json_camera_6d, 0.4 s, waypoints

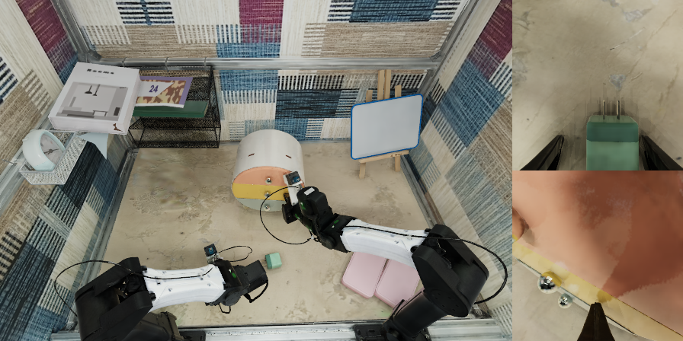R 96 82 893, -38 -33 87, 90 -33 27, 0. L -107 336 846, -23 24 94, 90 -32 30, 72. Camera 885, 0 -63 -77
{"right": {"position": [0.096, 0.082, 0.893], "rotation": [-0.202, -0.883, -0.424, 0.903, -0.335, 0.268], "gripper": 0.000}, "left": {"position": [-0.107, 0.336, 0.846], "rotation": [-0.374, -0.917, 0.140, 0.898, -0.321, 0.299], "gripper": 0.072}}

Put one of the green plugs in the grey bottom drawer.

{"right": {"position": [0.096, 0.082, 0.893], "rotation": [-0.202, -0.883, -0.424, 0.903, -0.335, 0.268], "gripper": 0.000}, "left": {"position": [-0.101, 0.334, 0.849], "rotation": [-0.385, -0.912, 0.143, 0.900, -0.336, 0.277], "gripper": 0.073}}
